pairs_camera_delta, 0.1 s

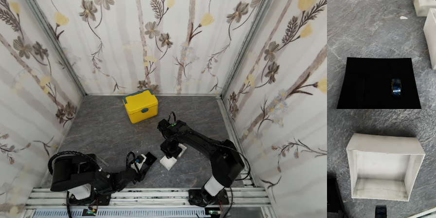R 28 262 810, -15 74 65, 78 49 -38, 8. L -109 322 857, 56 -24 80, 77 50 -39, 59. Camera 888, 1 -64 -77

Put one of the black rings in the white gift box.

R: position x=+3 y=+3 z=-1 rotation rx=-0.9 ry=+0.4 rz=-0.4 grip=-5 | L: position x=-6 y=+7 z=+5 rotation rx=-0.6 ry=-1.3 rz=+1.7 grip=-6
